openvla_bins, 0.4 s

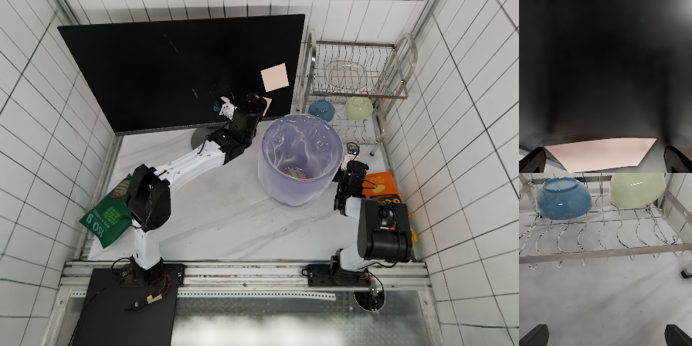R 313 -41 1017, 13 -58 80, 99 14 -6, 93. L -25 -223 916, 13 -69 71, 40 -62 -67, 92. Camera 955, 0 -48 -88

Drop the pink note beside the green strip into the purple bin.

128 128 128 128 128 128 255 127 128 128 128 128 128 255
